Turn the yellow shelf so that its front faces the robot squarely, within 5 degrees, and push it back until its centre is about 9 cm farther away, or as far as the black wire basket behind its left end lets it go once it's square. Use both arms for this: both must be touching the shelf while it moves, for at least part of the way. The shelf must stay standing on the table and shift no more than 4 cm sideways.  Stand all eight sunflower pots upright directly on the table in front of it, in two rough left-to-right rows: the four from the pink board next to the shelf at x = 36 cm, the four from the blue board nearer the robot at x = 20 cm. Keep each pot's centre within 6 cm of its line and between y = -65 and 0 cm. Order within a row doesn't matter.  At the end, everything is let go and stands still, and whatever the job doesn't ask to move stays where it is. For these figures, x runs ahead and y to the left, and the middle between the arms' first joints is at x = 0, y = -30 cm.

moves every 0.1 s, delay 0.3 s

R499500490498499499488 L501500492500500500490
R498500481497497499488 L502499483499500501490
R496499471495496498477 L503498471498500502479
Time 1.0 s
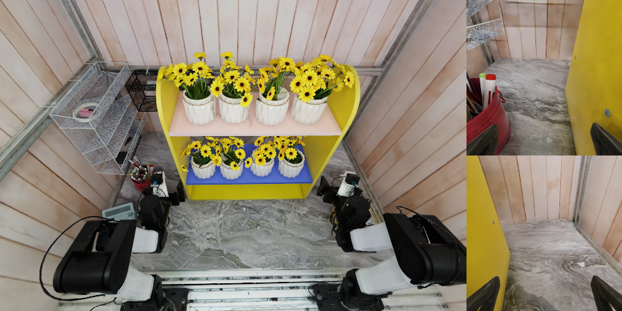C550 R600668358519516597598502481095 L437670359496522598600498505095

R494499467494495497484 L505493464499500502484
R482503471493492497473 L512493465499500503472
R472510475492491497481 L519498468498500503479
R465517485491490498472 L522503479497500503470
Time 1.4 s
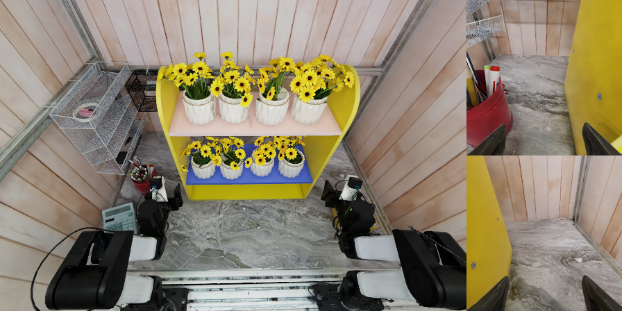C550 R599666352517517597598501483072 L438670353496523597600498505075

R466519491491492498481 L519507487496498502480
R475515496493496498490 L513508494496496502489
R482508497496498498500 L508504496498495501500
R489504499 L504500498500495500500
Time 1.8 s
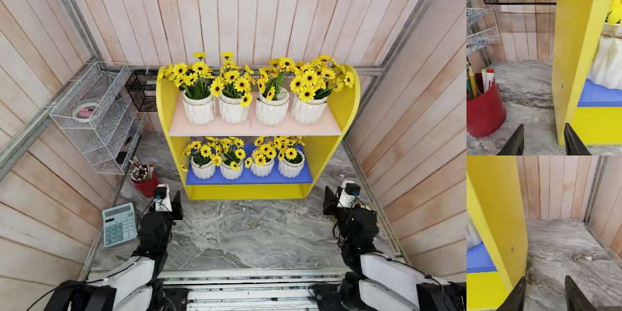C550 R589665345504519598600499496031 L447666344501520598600500499032

R492501500499501499490 L503497499501496500489
R493499501500501500490 L503497500501496499489
R493497501501500500495 L504495501501497499494
R493496502 L505495501501497499500
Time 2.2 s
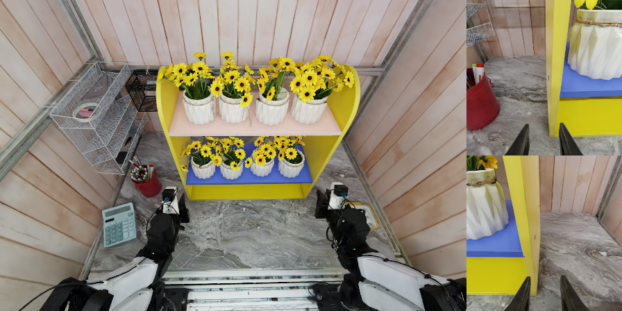C550 R583667344501523597600497500026 L451668342499522598600502501026

R492494502 L505494502502498499500
R491493503502500501500 L506492503502498499500
R494491503503501502500 L504491504503498498500
R498491504503501502500 L502489504503498498500
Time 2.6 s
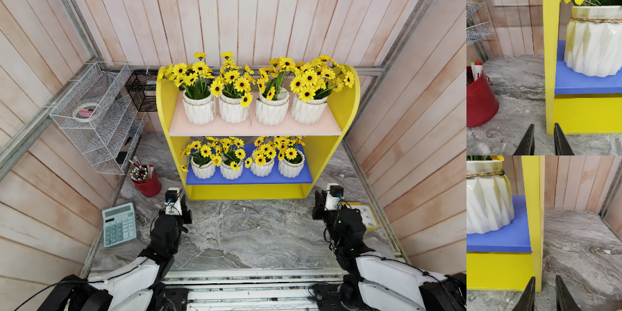C550 R580669343500525597600496501021 L453668341498523597600503501021

R499489504503501502500 L500490505503498498500
R500489505504501502500 L501489505503498498500
R500489505504501502500 L501489505503499498500
R500489505504501502500 L501490505503499498500
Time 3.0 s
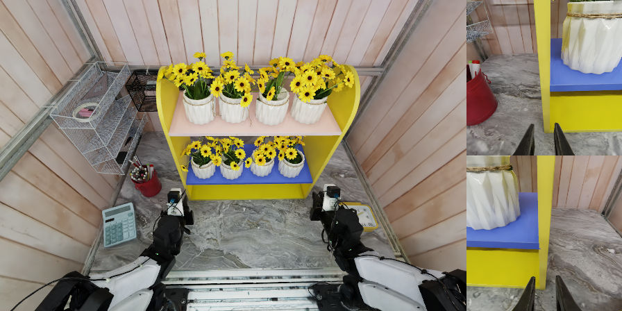C550 R579669343499526597600496502021 L454669341498523597600503502021

R500489504503501502500 L501492503503499498500
R500491503503501501500 L500495502
R500495501 L500497501
L501497501
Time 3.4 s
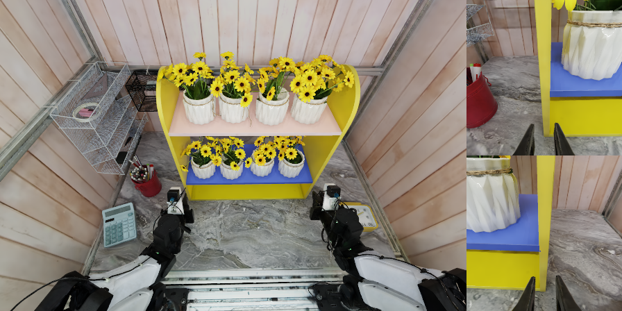C550 R578668344499524597600497502021 L454667342497522598600502503021

L501497501
L501498500
hold
hold
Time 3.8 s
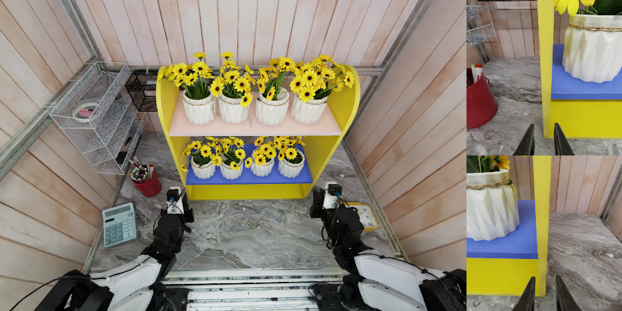C550 R579667344500522597600497501021 L454666342496521598600501503021

hold
hold
hold
R500502503500500500487 L500502504499501501486
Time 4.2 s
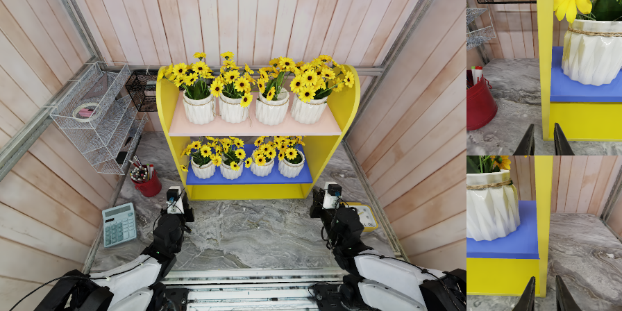C550 R578666344500522598600497501021 L454666342497520598600501503021

R499502507501500500487 L500502508500501501486
R498503513501500500494 L501502514501501501494
R497500517503500501500 L501499518503501500500
R498494518504500501500 L501494518504501500500
R499490517505500501500 L501490516505501500500
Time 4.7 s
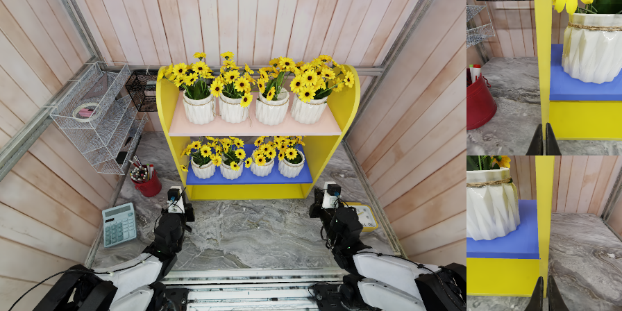C550 R578668345500523597600497501006 L454667343496522598600502503004

R499489515505500501500 L501489514505502500500
R500493515504500501500 L500493513504502500500
R501497515 L499497514503502501500
R502499515503500500500 L500497515504502501500
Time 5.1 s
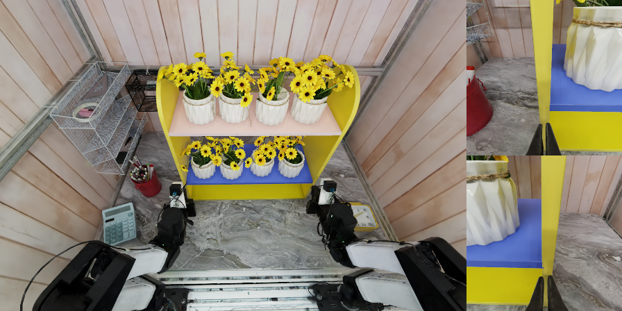C550 R577668350500522598600497501005 L454668348496520598600501504004

R502498517503500500500 L501496515504502501500
R502497520503500500500 L501494516504502501500
R501495520504500499500 L500493518504502501500
R501495520504500499500 L500493520505502502500
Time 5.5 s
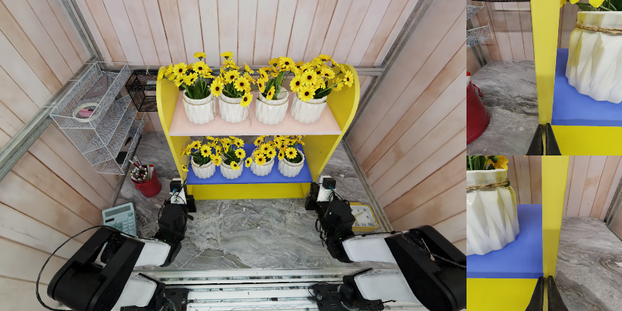C550 R577668353500519598600498500005 L454668352496518598600500504004

R500495520504499499500 L500493520505502502500
R501495520504499499500 L500493520505502502500
R501495520504499499500 L500493519505502501500
R501495520504500499500 L500493520505502501500
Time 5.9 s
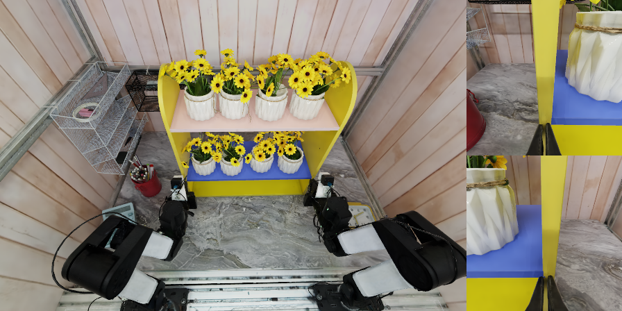C550 R577668357501517599600499499005 L454668356496516599600500504004

R501496521504500499500 L500493520504502501500
R501496521504500499500 L500494520503502501500
R501496521504499499500 L500494519502502502500
R501496520503499498500 L500495519502502502500
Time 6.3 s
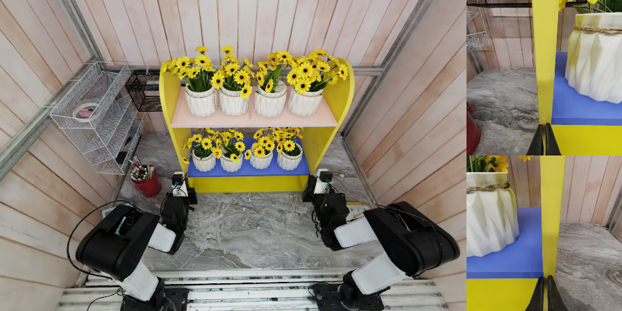C550 R577668362501514599600499499005 L454668362496513599600500504004

R501497515 L500496515501502502500
R501498515 L500497514
R501498514 L500498513
R501499515 L500498514
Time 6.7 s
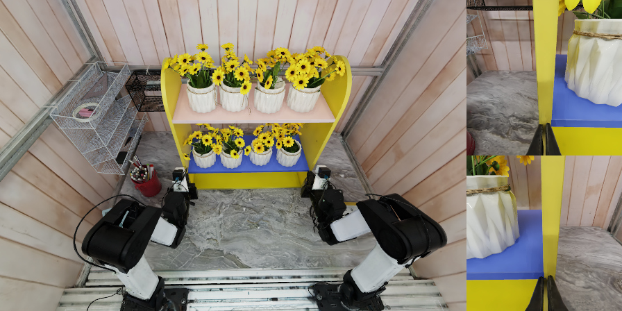C550 R576668366501512599600499499005 L454667366496511599600500504004

R501499516 L500499515
R501500516 L501500515500503502500
R502501516 L500500515500503502500
R502502513 L501501512499503502500
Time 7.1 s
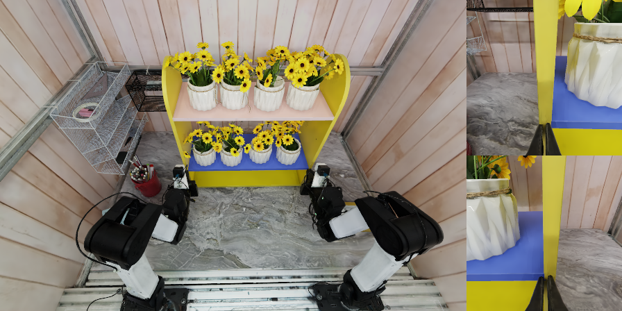C550 R576667369501510599600499499005 L454667369496511599600500504004

R502502510 L501501509499502502500
R502503508 L501502506499502502500
R502503507 L501502506499502502500
R502503507 L500502506499502502500
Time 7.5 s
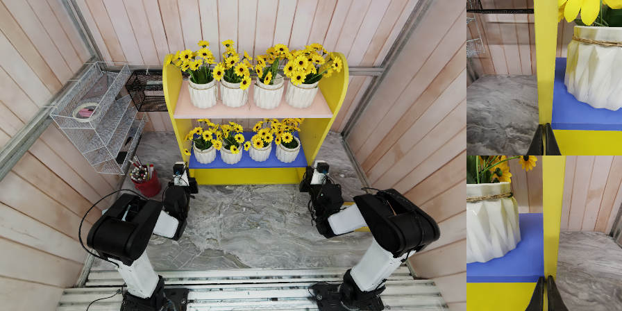C550 R576667371501510600600499499005 L454666371497510599600500503004

R502503507 L500502506499502502500
R502503506 L501502504
R501504504 L501502502
R501505501 L500503500
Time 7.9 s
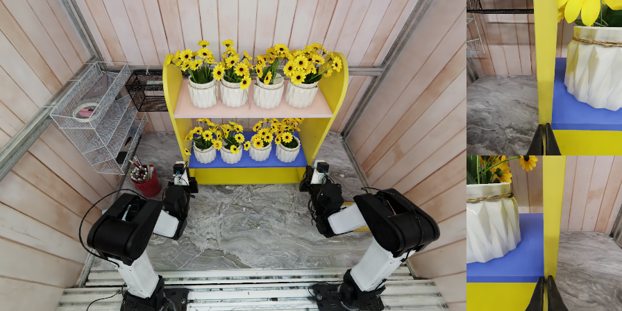C550 R576666371501509600600499499005 L454666372497510599600500503004

R501505500 L500503500
R501505500 L500503500
R501505500 L500503500
R501505500 L500503499
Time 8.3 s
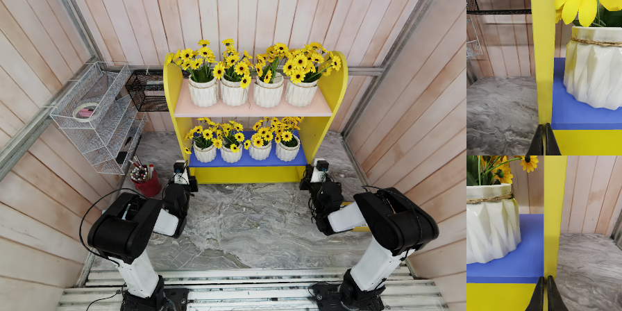C550 R577666373500509600600498500005 L454666373498510600600501502004

R501505500 L500503499
R501505500 L500503499
R501505500 L500503499
R501505499 L500503499
R501498489 L500498491
R501492479 L500492482
R494476467498501500516 L503478470499500500513
R486462458499501500516 L505463460500500499513
R473454467498501500525 L510449468500500499526
R466461479494502499517 L512449479497500499519
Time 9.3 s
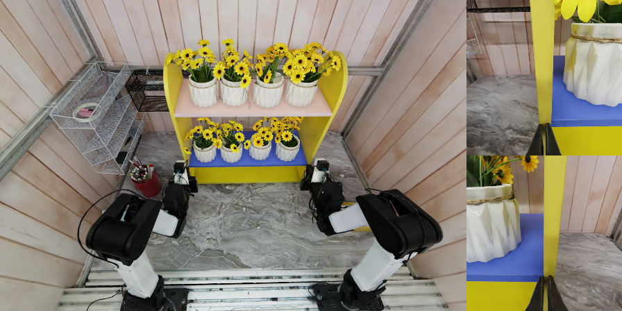C550 R577663370500510600600498500012 L454665370499512599600502501009

R464473490488504498526 L513457489491499501528
R464475494487506497517 L514460495489499501519
R467474493487507497525 L514462495488499501526
R469470492488507498517 L512464495488499501517
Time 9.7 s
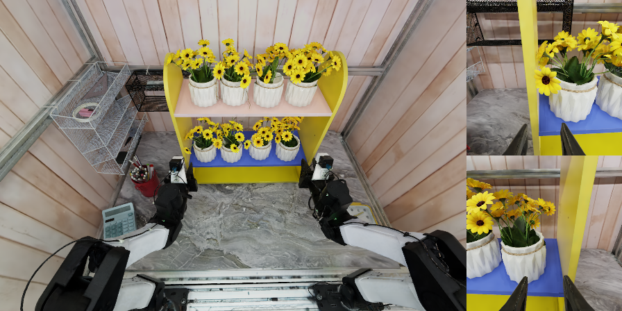C550 R564640364496503600600499504045 L459642363503506600600500497043

R471466493489507498522 L512463495488498502522
R471463493490507498513 L511459495489498501513
R471464496490507498515 L510455495491498501515
R471468498490506497508 L508454497491498501509
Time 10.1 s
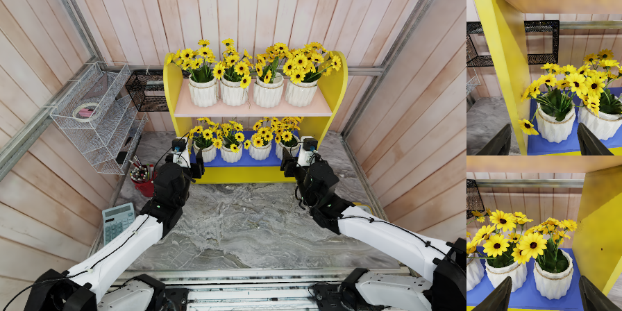C550 R549624364498510600600499502076 L466625365506513599600501494075

R473468499490506496508 L508457499491498501509
R474466499490506496500 L509460501490498501500
R475462500490505496500 L508462501490498501500
R477462501491504496500 L507461502491498501500
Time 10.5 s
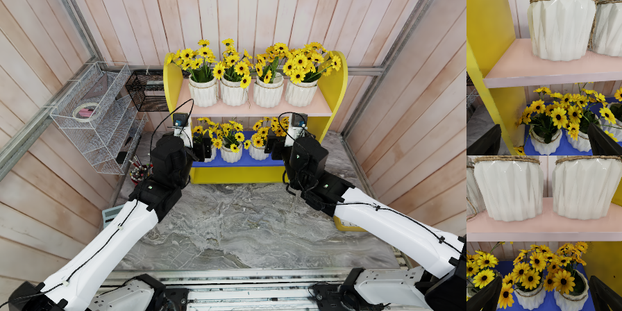C550 R537605366500513599600500500092 L471604366508516598600501492091

R482473500491504496500 L505469500492498501500
R486484498491503495500 L503478499492498501500
R492503496491503494500 L500495496493498502500
R497513494492502494500 L499504495494498501500
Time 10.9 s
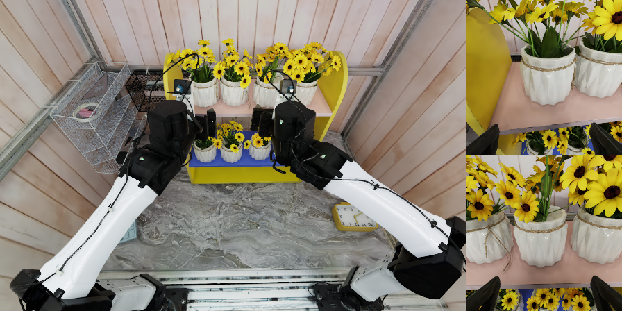C550 R527585369502516599600502497094 L475586369509520597600500490093

R500518493494502495500 L498509494496498501500
R499513494496502497500 L498504495
R498509495 L499499496
R498507495 L499497496501498498500
